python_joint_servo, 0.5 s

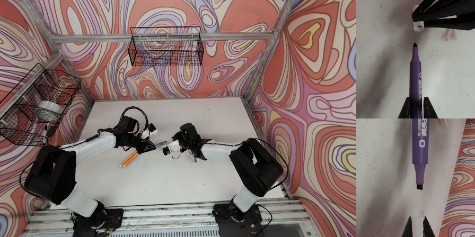R joints 36 97 46 13 -6 -85, 350 -32 80, 57 54 -61, 55 29 78, 13. L joints -21 95 56 -26 36 26, 302 80 83, 12 -68 -73, -84 -46 29, 14. Camera -86 -45 792, 63 -2 -78, -4 -100 -1
right.servo_j([0.630, 1.690, 0.807, 0.220, -0.108, -1.488])
right.gripper.move(0.013)
left.servo_j([-0.368, 1.649, 0.979, -0.448, 0.621, 0.451])
left.gripper.move(0.014)

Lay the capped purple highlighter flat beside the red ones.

right.servo_j([0.675, 1.708, 0.831, 0.210, -0.030, -1.448])
right.gripper.move(0.000)
left.gripper.move(0.000)
